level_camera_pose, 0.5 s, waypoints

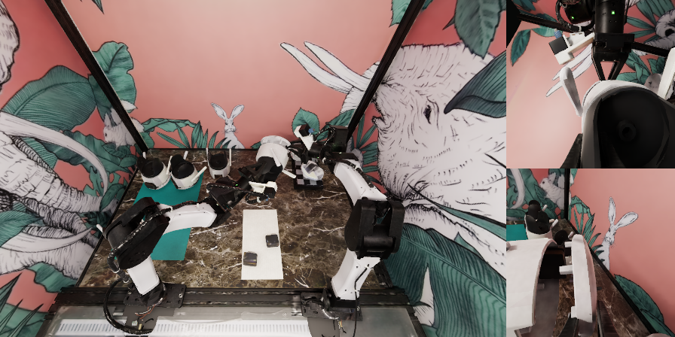R 154 521 552, -82 25 51, 48 -19 86, 16. L 44 520 444, 68 -21 70, 31 95 -1, 17. Camera 795, 1 77 64, 100 -1 0
R538630388418525551548481586016 L511630361568479570531595499017

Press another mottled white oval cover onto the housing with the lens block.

R538631387417525549546482587000 L510629361567478571531595500000
